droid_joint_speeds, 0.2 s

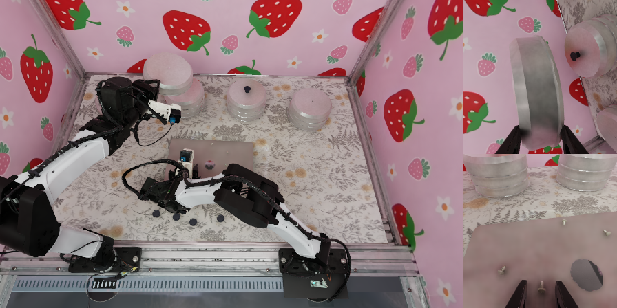R joints 71 133 87 -27 65 72, 298 72 38, 89 -19 -41, -21 -98 -2, 29. L joints -19 82 60 3 -2 105, 441 169 261, 90 -26 -34, -24 34 -91, 41. Camera -144 -49 891, 50 -1 -87, 0 -100 2

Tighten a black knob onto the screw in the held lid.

[0.00, 0.07, 0.01, 0.01, 0.01, 0.00, 0.74, 0.00, 0.00, 0.00, 0.00, 0.00, 0.00, 0.67]
